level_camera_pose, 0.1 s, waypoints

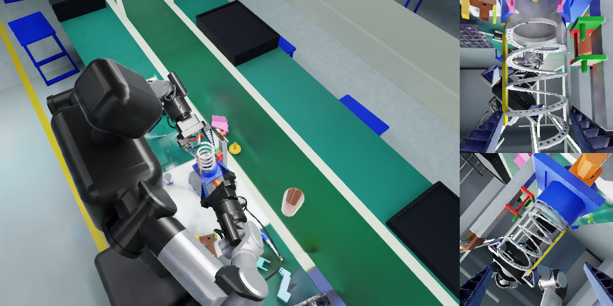R -65 976 520, -29 29 91, -63 66 -41, 102. L -93 951 608, 53 49 -69, 79 0 61, 72. Camera 1228, 0 84 53, 100 0 0
R484744380471529591437566459102 L477738402553549431579500561072

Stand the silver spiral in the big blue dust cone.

R484744380471529591437566459103 L477739402554548431579500562057
